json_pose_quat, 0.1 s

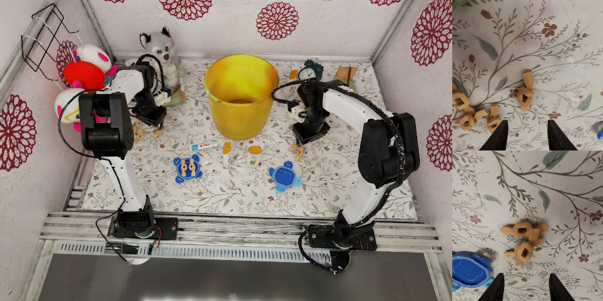R 304 -204 74, -2 0 -100, 48 -88 -1, 42. L 357 329 59, -2 0 -100, -40 -91 1, 39. Camera -190 34 873, 49 3 -87, 5 -100 -1
{"right": {"position": [0.304, -0.204, 0.074], "rotation": [0.001, -0.969, -0.247, 0.009], "gripper": 0.042}, "left": {"position": [0.357, 0.329, 0.059], "rotation": [0.001, 0.978, -0.207, -0.011], "gripper": 0.039}}

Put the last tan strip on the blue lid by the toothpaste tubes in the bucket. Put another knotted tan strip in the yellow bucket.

{"right": {"position": [0.307, -0.201, 0.047], "rotation": [0.002, -0.967, -0.255, 0.004]}, "left": {"position": [0.362, 0.329, 0.032], "rotation": [0.001, 0.979, -0.206, -0.004], "gripper": 0.040}}
